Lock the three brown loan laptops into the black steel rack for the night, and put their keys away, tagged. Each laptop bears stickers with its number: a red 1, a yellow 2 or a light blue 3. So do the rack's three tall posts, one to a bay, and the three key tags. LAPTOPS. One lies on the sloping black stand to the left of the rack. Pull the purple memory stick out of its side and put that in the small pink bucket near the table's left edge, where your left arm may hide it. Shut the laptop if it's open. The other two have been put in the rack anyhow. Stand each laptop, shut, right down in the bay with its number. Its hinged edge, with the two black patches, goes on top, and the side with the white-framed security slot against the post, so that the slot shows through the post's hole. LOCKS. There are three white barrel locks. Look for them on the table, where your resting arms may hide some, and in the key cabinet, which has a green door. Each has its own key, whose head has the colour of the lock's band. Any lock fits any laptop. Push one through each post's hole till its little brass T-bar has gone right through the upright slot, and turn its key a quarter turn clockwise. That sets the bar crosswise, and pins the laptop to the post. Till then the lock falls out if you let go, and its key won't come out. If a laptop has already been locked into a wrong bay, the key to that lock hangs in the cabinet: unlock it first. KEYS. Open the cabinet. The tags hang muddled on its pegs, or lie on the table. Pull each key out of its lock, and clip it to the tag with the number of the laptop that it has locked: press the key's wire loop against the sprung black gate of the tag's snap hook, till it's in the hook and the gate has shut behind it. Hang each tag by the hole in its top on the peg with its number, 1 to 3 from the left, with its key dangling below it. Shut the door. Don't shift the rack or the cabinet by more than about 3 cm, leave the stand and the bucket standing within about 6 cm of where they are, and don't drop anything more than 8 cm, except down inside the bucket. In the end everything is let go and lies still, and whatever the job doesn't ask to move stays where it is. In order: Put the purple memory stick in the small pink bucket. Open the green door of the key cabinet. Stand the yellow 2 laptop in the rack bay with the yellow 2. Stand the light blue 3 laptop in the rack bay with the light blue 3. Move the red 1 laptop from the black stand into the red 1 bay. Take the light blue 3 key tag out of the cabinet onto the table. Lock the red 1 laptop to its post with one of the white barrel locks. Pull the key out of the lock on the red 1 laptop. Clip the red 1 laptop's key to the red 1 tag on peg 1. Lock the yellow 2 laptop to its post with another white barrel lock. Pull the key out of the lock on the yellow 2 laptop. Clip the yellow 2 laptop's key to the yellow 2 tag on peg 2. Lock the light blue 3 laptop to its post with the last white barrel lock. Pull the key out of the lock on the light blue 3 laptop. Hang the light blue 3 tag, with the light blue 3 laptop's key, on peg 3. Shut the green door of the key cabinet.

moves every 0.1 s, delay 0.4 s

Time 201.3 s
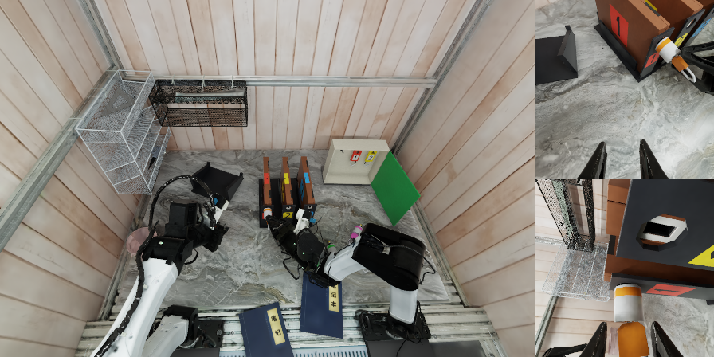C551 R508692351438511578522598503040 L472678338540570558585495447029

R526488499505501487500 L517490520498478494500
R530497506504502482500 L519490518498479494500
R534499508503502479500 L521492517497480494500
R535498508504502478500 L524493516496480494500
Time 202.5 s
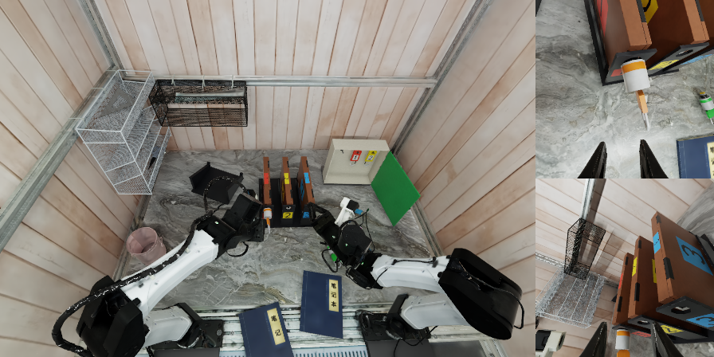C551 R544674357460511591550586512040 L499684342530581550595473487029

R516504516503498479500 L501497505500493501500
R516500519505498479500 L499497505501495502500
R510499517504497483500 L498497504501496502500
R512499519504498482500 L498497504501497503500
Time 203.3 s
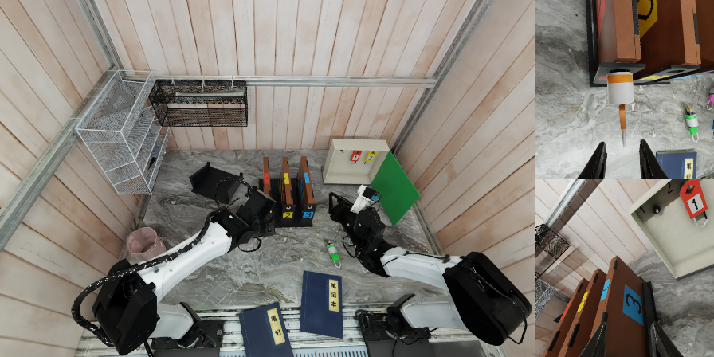C551 R563678369478518596580560507040 L503684344528582550595468500029

R512492527508498484500
R512494529508498484500
R511494531509497484500
R513495535510498483500
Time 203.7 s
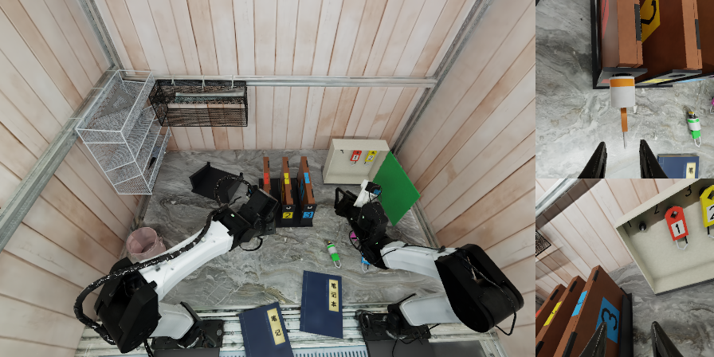C551 R572678377487517598589545504040 L503684345525582552595470502029

R514496536510498483500
R513495536510498483500
R511493535510498484500
R504491527509496488500
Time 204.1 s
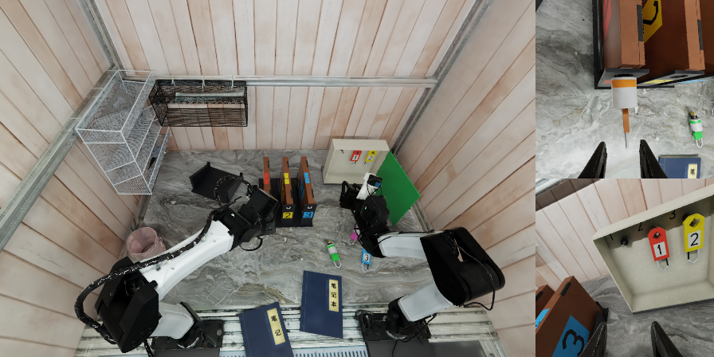C551 R581681386495515599595530500040 L503684345524582552596471502029

R502492523508496489500
R501493520507495490500
R501495521506496491500
R500497518505496492500
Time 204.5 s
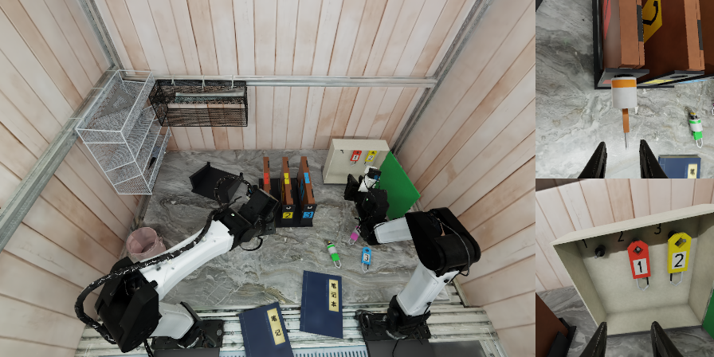C551 R588683397502509600599516496040 L503684345524582552596471502029

R497496515504495493500
R496496512503495494500
R495496511503495495500
R495497511503495495500
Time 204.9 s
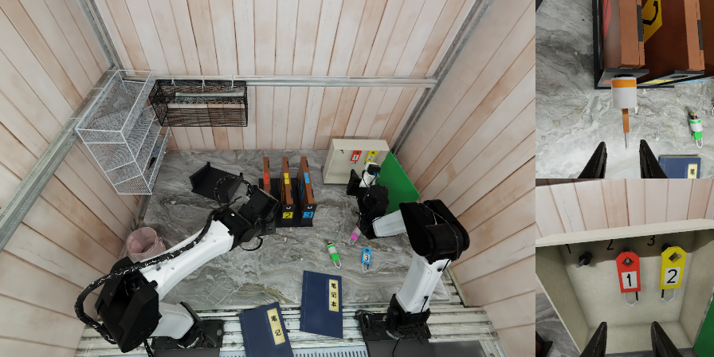C551 R592684403505505600600508494040 L503684345524582552596471502029

R494498511502495496500
R495499511502495496500
R494497509502495497500
R492497507502494498500
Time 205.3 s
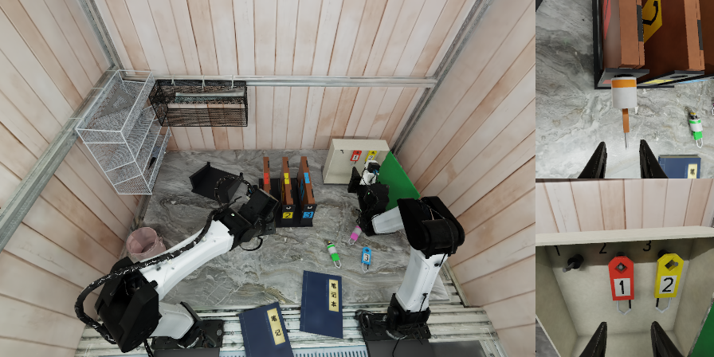C551 R594684406507502600600503493040 L503684345524582552596471502029

R490498505501494498500
R489497504501494499500
R489497504501494499500
R489498504501494499500
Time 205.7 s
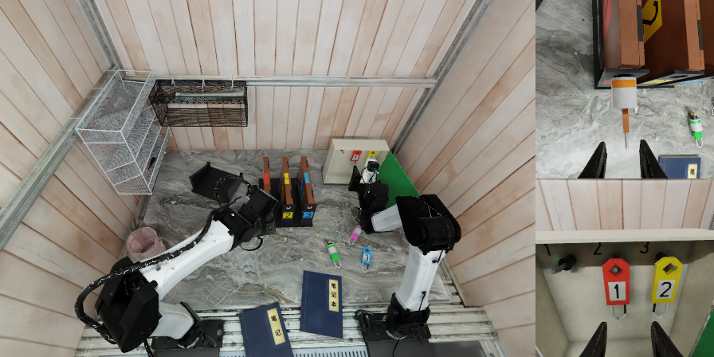C551 R596684407508501600600500492040 L503684345524582552596471502029

R491498503501495499500
R493500502500496499500
R496500501
R498500500
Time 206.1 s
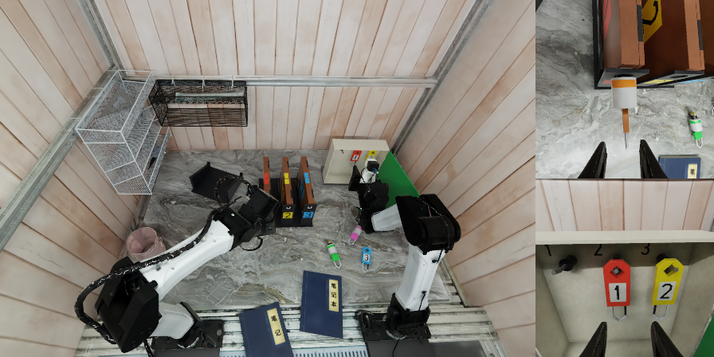C551 R595683408506500600600500494040 L503684345524582552596471502029

hold
hold
hold
L501503502501499501500
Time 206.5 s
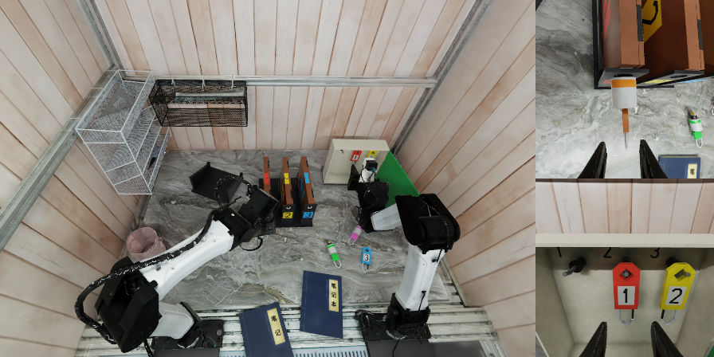C551 R593683408502499600600499498040 L503684345524582552596471502029

L502506504501498502500
L504511508502496504500
L503513512503494505500
L502511514504493505500
L499506513504493503500
L498502512504494502500
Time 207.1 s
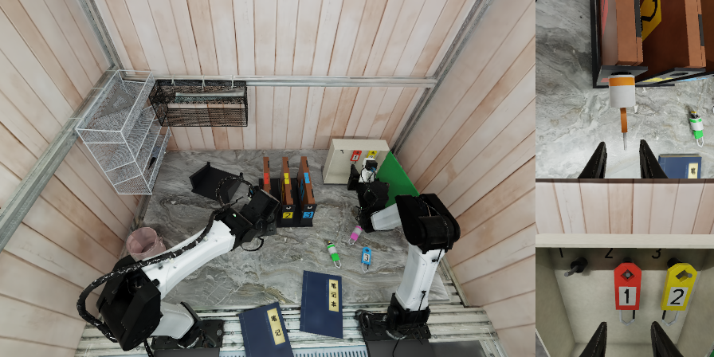C551 R593683408502499600600499498040 L504686344523583550596472501029

L498502511504495501500
L499503511503495501500
L499505510503496501500
L498504509503496501500
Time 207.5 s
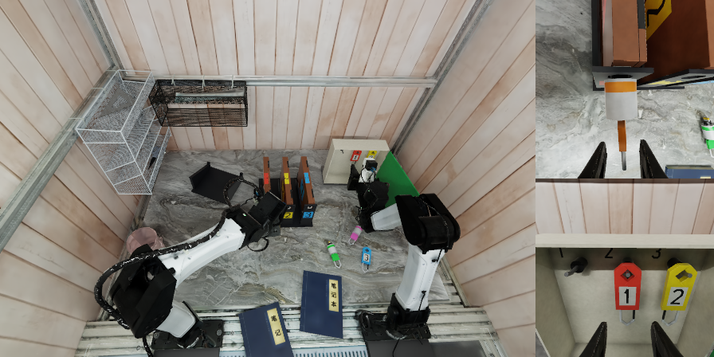C551 R593683408502499600600499498040 L505690347518584551597477503029

L498502508503496501500
L497503507502496501500
L497502506502496501500
L496501505502496501500
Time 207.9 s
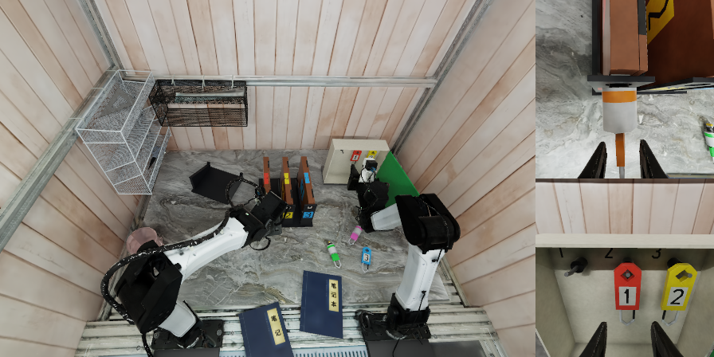C551 R593683408502499600600499498040 L506692349517583552597477504029

L496499505502496500500
L496499505502496500500
L496499504502497500500
L496499504502497501500
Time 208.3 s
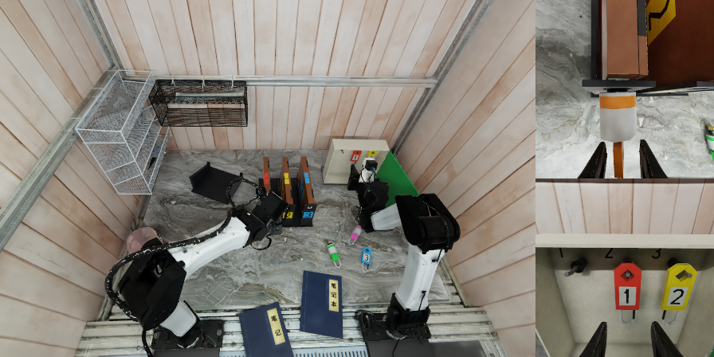C551 R593683408502499600600499498040 L507693349517583552597478504029

L496499503502497501500
L497500502
L498500501500498500472
L498501500500499500472
L499501500500500500489
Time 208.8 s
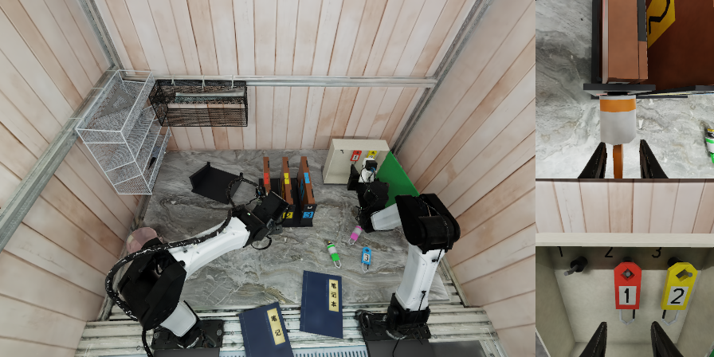C551 R593683409502500600600499498040 L506692350516583554597478505029

hold
hold
hold
hold
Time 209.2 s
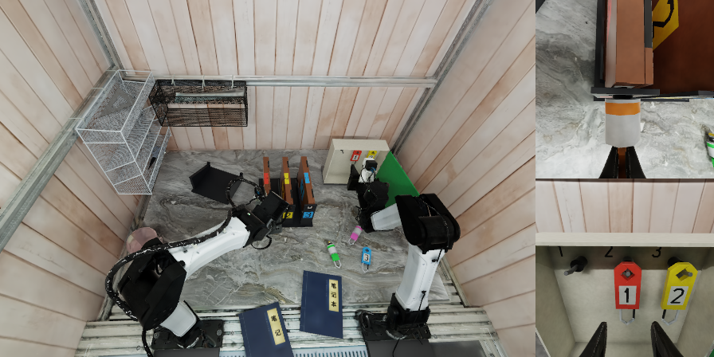C551 R593684408502500600600499498040 L506692350515582555597478507005

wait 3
L500501499497501503496
L499500499495502505496
L498499499491503510496
L497498498487503514496
L497498497488503519496
L495499497491502523496
L493499498495501524496
L492500499498500525496
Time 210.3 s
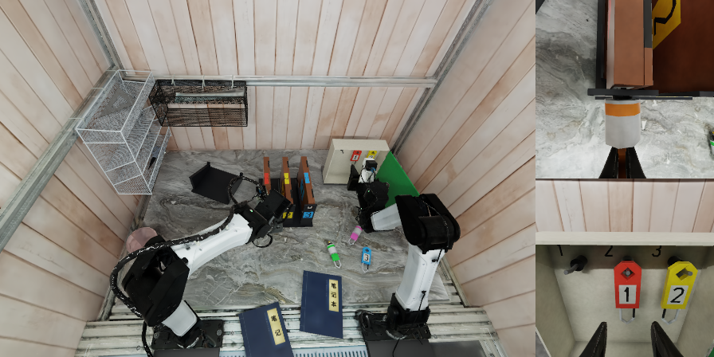C551 R593684408502500600600499498040 L506692350510587549599484507006

L493500499499500520496
L493500499499500515496
L494500499499499509496
L495500499499499505496
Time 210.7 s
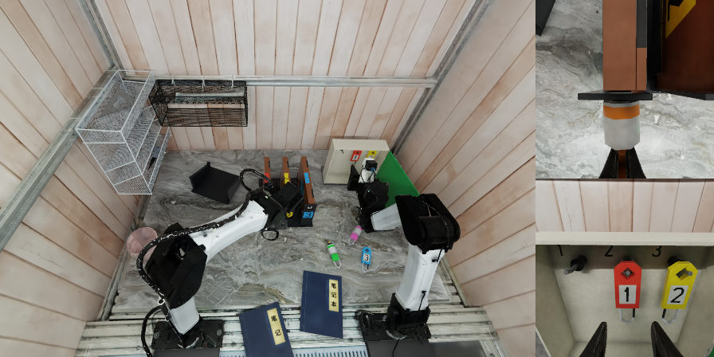C551 R593684408502500600600499498040 L506691350492590542600506506006

L496500499499499500496
L496500499500500495496
L497500496500500493496
L499500493500500490496
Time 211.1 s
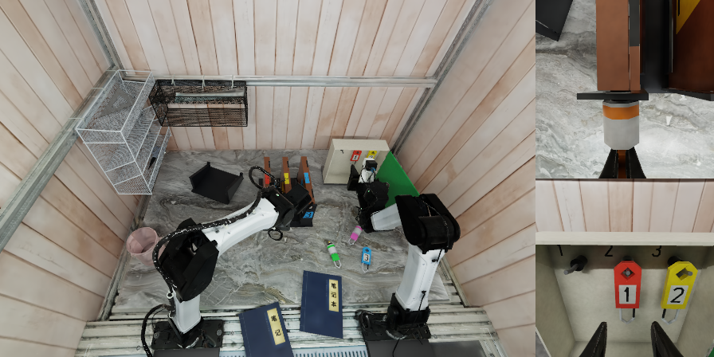C551 R593684408502500600600499498040 L505692350484589542599515506005

L500499490498500492496
L501499487497501495496
L501499487497501497496
L500499485497501498496
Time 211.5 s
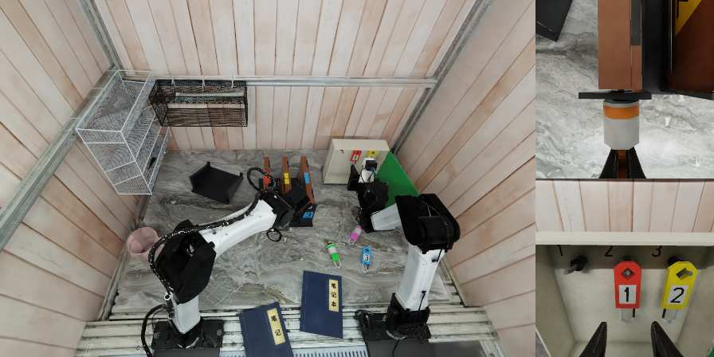C551 R593684408502500600600499498040 L505692350487589544599511506006

L499499483496500498496
L499499483496500498496
L499499483496500498496
L498499481496500498496
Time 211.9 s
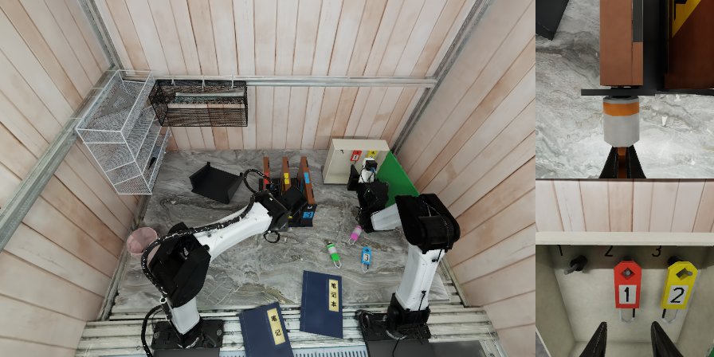C551 R593684408502500600600499498040 L505692350490589545599508507006

L498499481496501498496
L499499482496501498496
L499498484497500499496
L498498487
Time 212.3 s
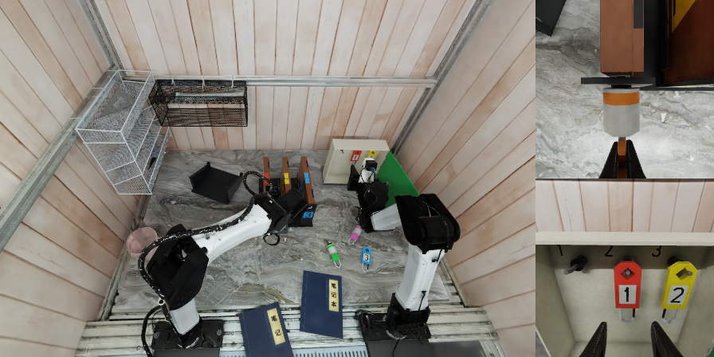C551 R593684408502500600600499498040 L505692347491589545600507507006

L497498489
L495498491
L494498492
L495498491
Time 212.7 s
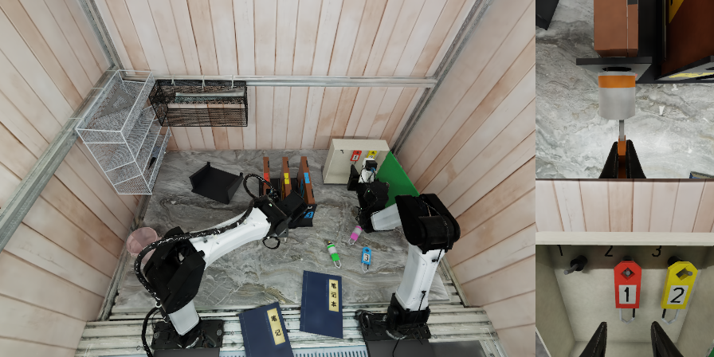C551 R593684408502500600600499498040 L506692345493589544600505505006

L495498491
L495498492
L496500493
L496502495
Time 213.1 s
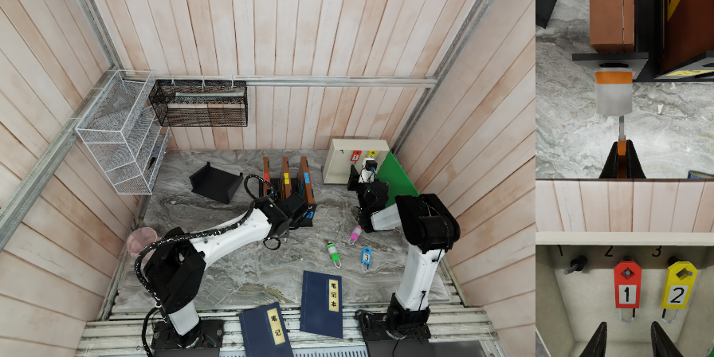C551 R593684408502500600600499498040 L506692344493590544600505506006

L498503497
L499501498
hold
hold
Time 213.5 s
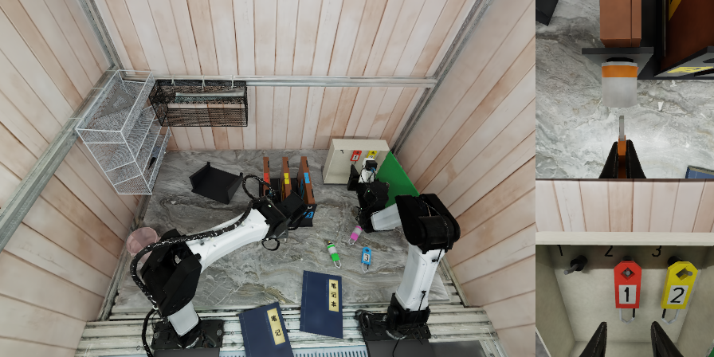C551 R593684408502500600600499498040 L505691343493590543600505506006

hold
hold
R500500503
R500500505
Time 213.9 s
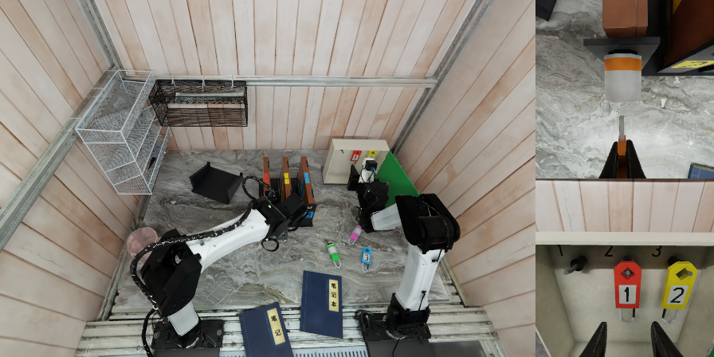C551 R593684408502500600600499498040 L505692342492591542600506506006

R500500513
R500501520
R500502525
R500509526
R501518523496501500500
R501520521495501500500
R501518516496500500500
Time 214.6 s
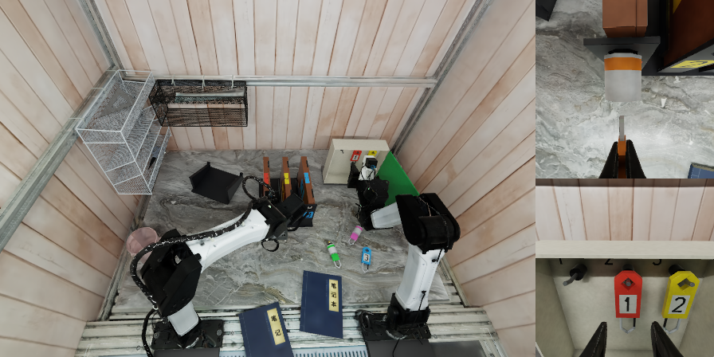C551 R593679412502496600600499498040 L505692342492591542600506506006

R502516513496500500500
R502515509497500500500
R502515508497500500500
R501514507
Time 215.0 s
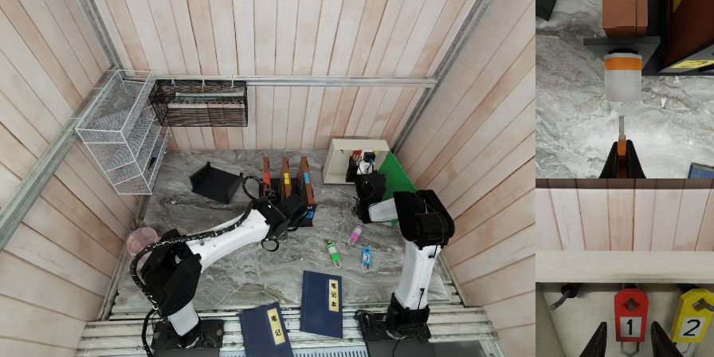C551 R592680417502497600600499498040 L505692342492591542600506506005

R501514507
R501513507
R501513507
R501512505
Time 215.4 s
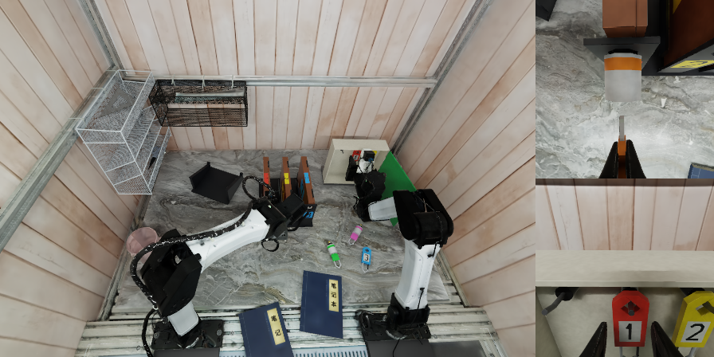C551 R593681418502498600600499498040 L505692342492591542600506506005

R500507502
R500501501499500500460
R500498501500500500460
R500498500501500500471
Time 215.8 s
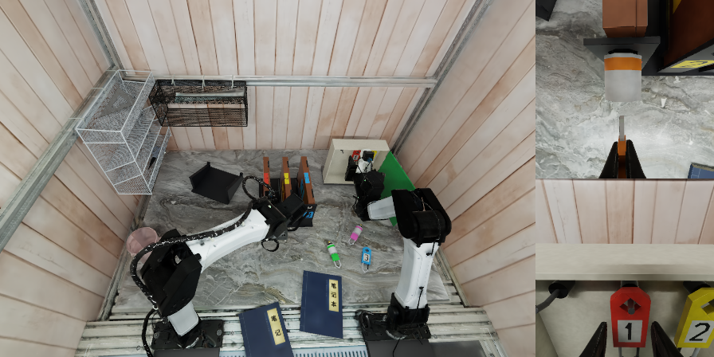C551 R593684419503500600600499497040 L505692342492591542600506506005

R500498500501500500472
R500498500501500500472
R499497500
R499497499
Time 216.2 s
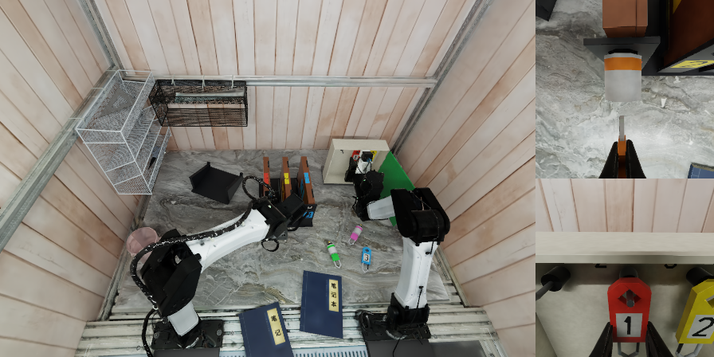C551 R593685420503501600600499497029 L505692342492591542600506506005

R499494499
R499491499
R499491498
R499490497
R499490493
R499490488
R499490480
R498491474
R498491472
R500493474
R501492477
R500484481504501500490
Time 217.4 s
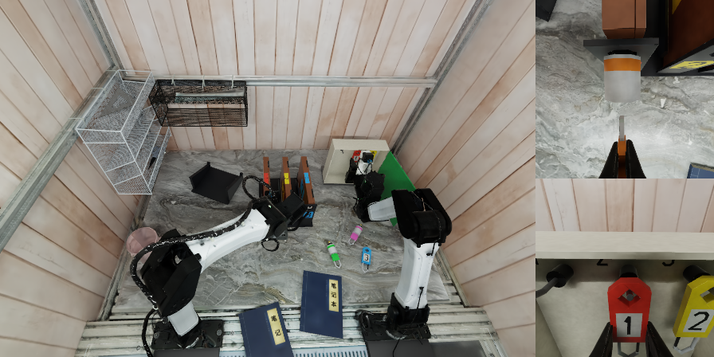C551 R593684416502501600600499498029 L505691342493590542600505506005

R500479484506501500490
R500478487506501500490
R499480487506501500490
R499482486505501500490
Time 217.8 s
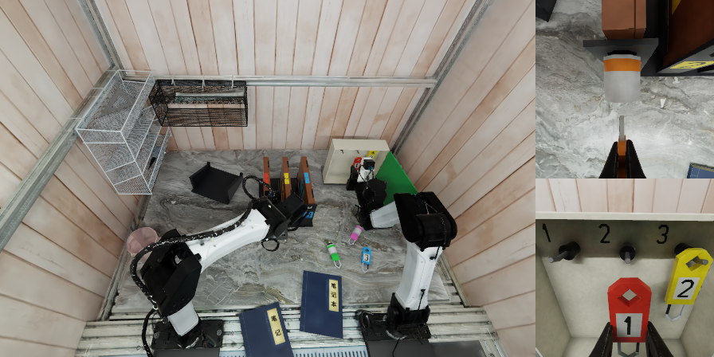C551 R593688410502506600600498498029 L505691342493590542600505506005

R499482485505501500490
R499481487505501500490
R498481490505501500490
R498482493505501500490
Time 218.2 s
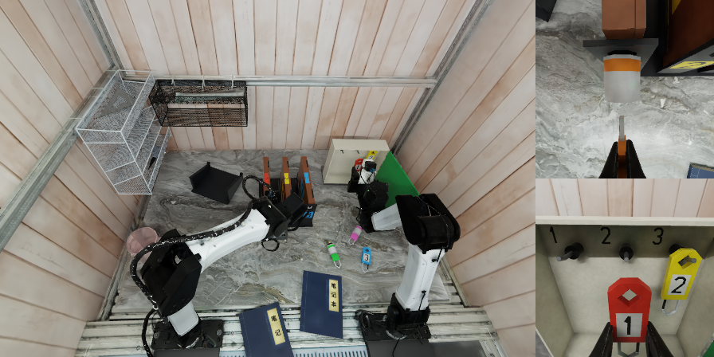C551 R594687408502505600600498498029 L505691342493590542600505506005

R498483493505501500490
R499484494505501500490
R499484494505501500490
R499485495504501500490
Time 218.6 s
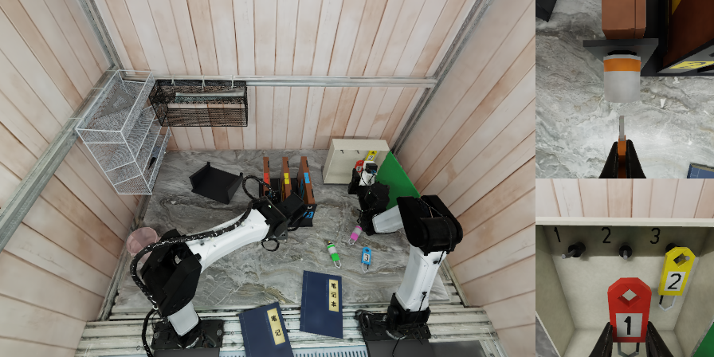C551 R594686406502505600600498498029 L505691342493590542600505506005

R500490497503501500490
R500496498
hold
R500504500
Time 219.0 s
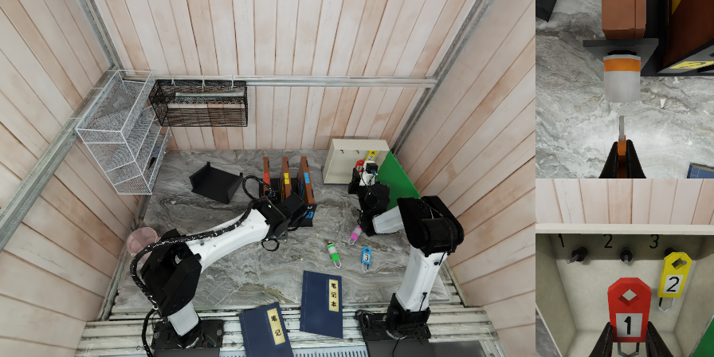C551 R593683405503502600600499497029 L505691342493590542600505506005

R500503500
R500503500
R500503500
R500503500
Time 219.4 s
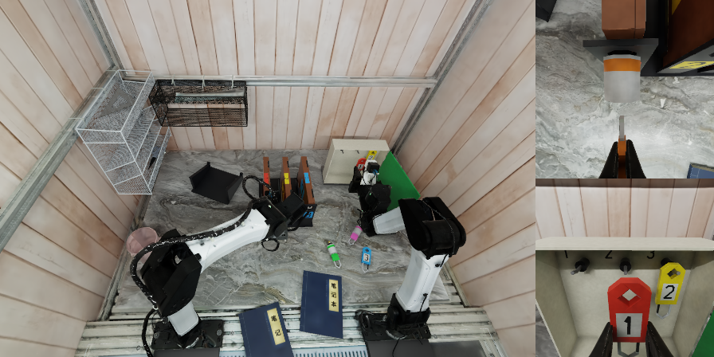C551 R593682404503500600600499497029 L505691342493590542600505506005

R500503500
R500503500
R500503500
R499503500
R499502500
R500502500
R500502500
R500502500
R499502501
R499502501
hold
R496499496500498500490 L501498500499502498496
R493495492501496499490 L502495499499503496496
R485487481503491499490 L505490497497506493496
R479474474506487498490 L508485494496509490496
R478467476509486499490 L507483495497509490496
R475462476511485499490 L509478495497510488496
R474464473511484498490 L511477494496512487496
R471465468510482498490 L512475493495513485496
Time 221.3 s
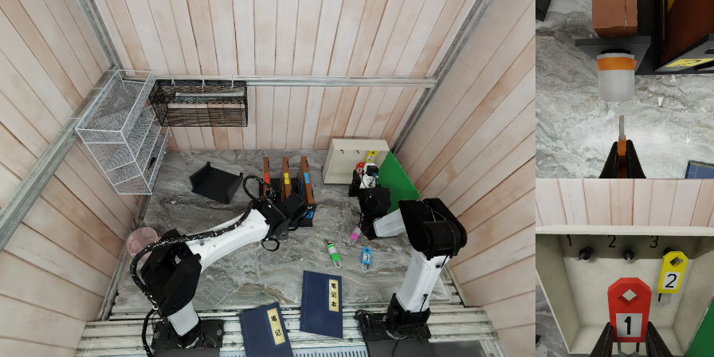C551 R591684399499503600600498501029 L506691342496592540600503502006

R477469477509486498490 L510479493496511488496
R477468477510486498490 L510478492496511487496
R475471474509485498490 L511478491496512487496
R472471467509483498490 L511475490495514485496
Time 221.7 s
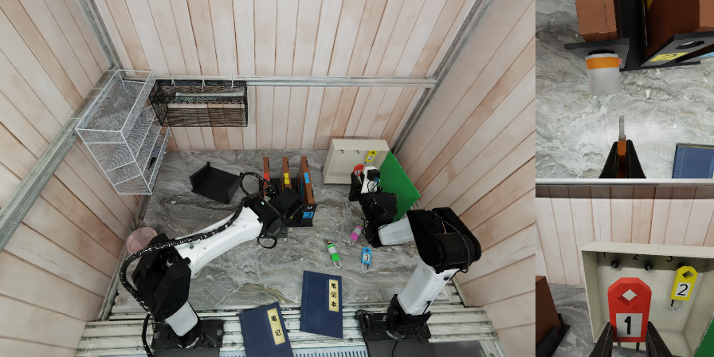C551 R585676391485497599599497515029 L508686341508593537600493494005

R478474475508486499490 L509478492496511488496
R478476475508486498490 L510477491496512488496
R476480472507485498490 L510478489496512487496
R473479466508483497490 L510477488495513486496
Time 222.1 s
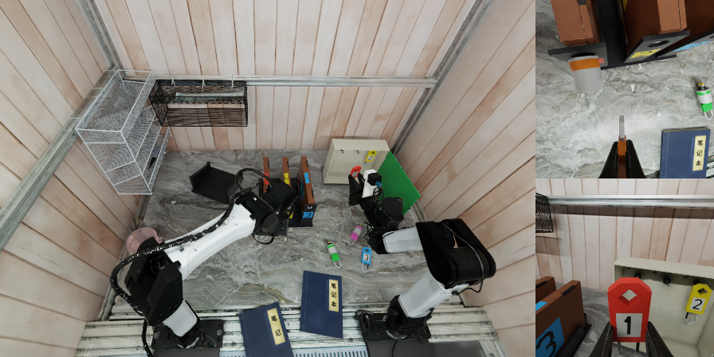C551 R579669384472491596596494527029 L511682340521592532598483486006

R470477463509481497490 L510473488495514485496
R470478463508481497490 L512469487495516484496
R471482464507481497490 L512469487496516483496
R471484464507481497490 L513469485495517483496
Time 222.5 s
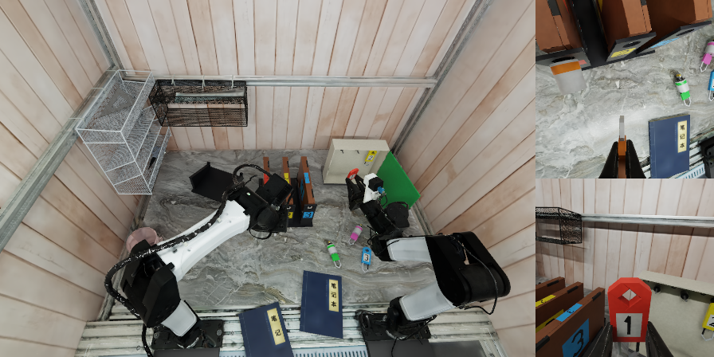C551 R572662375459485590591491540029 L513678339532591526594473479005

R471488464505481497490 L513469483494518482496
R474492468504484497490 L513470484495516483496
R474491467504484497490 L513471484495516483496
R474491467504483496490 L513473484494517483496
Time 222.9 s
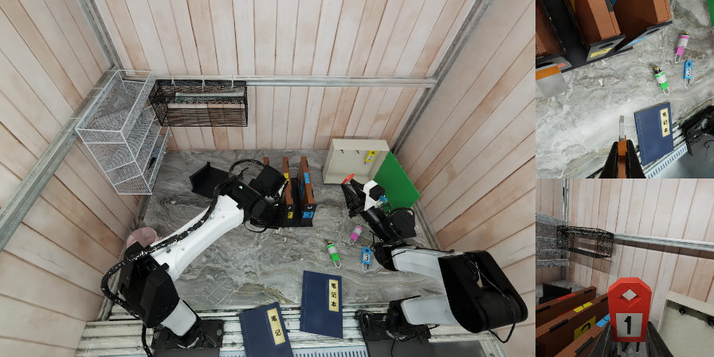C551 R564654364444477579583484554029 L516672338546587518587461471005

R474493467503483496490 L512473485494517483496
R473494466503483496490 L513474486493517483496
R472497465503482495490 L513477484493517484496
R474499467502483495490 L512478484493516484496
